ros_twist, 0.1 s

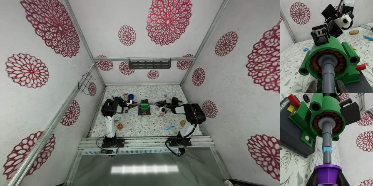R 354 -141 106, 33 93 -19, 46 1 89, 25. L 353 96 110, 3 -100 0, -96 -3 -27, 28. Camera -137 65 878, 65 -1 -76, -2 -100 0

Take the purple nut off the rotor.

right_twist: {linear: {x: 0.000, y: 0.000, z: 0.000}, angular: {x: 0.00, y: 0.00, z: 0.00}}
right_gripper: {position: 0.000}
left_twist: {linear: {x: 0.000, y: 0.000, z: 0.000}, angular: {x: 0.05, y: -1.93, z: 0.00}}
left_gripper: {position: 0.028}
